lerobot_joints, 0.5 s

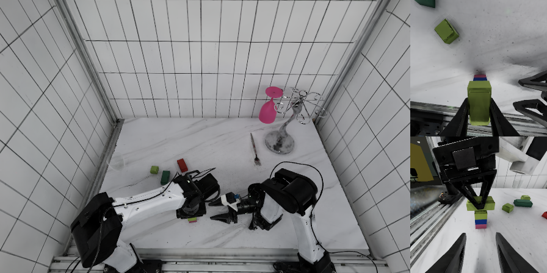R joints 35 126 28 86 -60 -9, 200 22 59, -12 99 -10, 99 12 -1, 50. L joints -52 88 59 -57 -9 -61, 187 105 85, 15 4 -99, 16 -99 -1, 31. Camera -119 47 893, 64 1 -76, 1 -100 0
{"right_j1.pos": 35.0, "right_j2.pos": 125.9, "right_j3.pos": 27.9, "right_j4.pos": 86.4, "right_j5.pos": -60.0, "right_j6.pos": -9.0, "right_grip.pos": 54, "left_j1.pos": -52.2, "left_j2.pos": 88.3, "left_j3.pos": 58.7, "left_j4.pos": -56.9, "left_j5.pos": -8.8, "left_j6.pos": -61.5, "left_grip.pos": 33}

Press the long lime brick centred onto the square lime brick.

{"right_j1.pos": 35.0, "right_j2.pos": 125.9, "right_j3.pos": 27.9, "right_j4.pos": 86.4, "right_j5.pos": -60.0, "right_j6.pos": -9.0, "right_grip.pos": 53, "left_j1.pos": -52.2, "left_j2.pos": 88.4, "left_j3.pos": 57.9, "left_j4.pos": -55.5, "left_j5.pos": -8.7, "left_j6.pos": -61.5, "left_grip.pos": 0}
